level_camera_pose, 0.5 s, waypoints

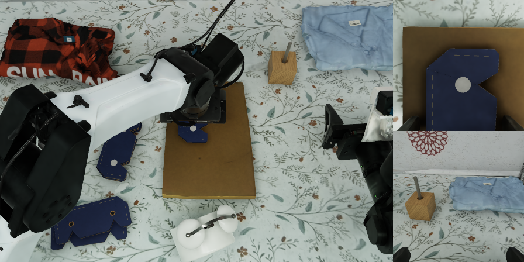R 301 585 363, -5 19 98, 100 -2 5, 93. L 0 664 406, 0 93 36, 100 0 0, 79. Camera 696, 1 88 48, 100 -1 0
R575646341495519598600498505093 L500666351500593536600500500079

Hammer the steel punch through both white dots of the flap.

L500653350501593537600499501080
